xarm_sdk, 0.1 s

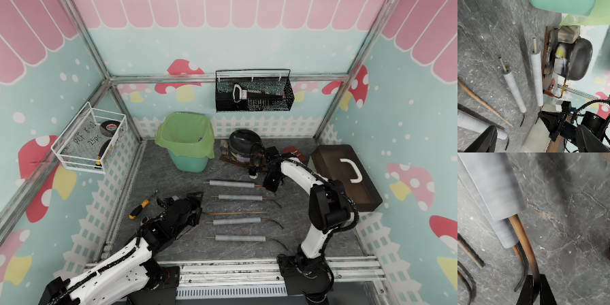R 331 -214 81, 7 7 -99, 87 -50 3, 5. L 240 108 164, 73 -44 -51, 48 -19 86, 74. Camera -108 29 908, 63 -6 -77, -8 -100 2
right.set_servo_cartesian([331.0, -213.8, 81.4, 178.3, -5.6, 60.4])
right.set_gripper_position(44)
left.set_servo_cartesian([239.7, 108.3, 164.0, 120.9, 4.4, 61.5])
left.set_gripper_position(664)

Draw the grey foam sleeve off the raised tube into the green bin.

right.set_servo_cartesian([261.1, -179.9, 115.6, 180.3, -4.1, 53.4])
right.set_gripper_position(0)
left.set_servo_cartesian([239.7, 108.3, 164.0, 120.9, 4.5, 61.6])
left.set_gripper_position(669)
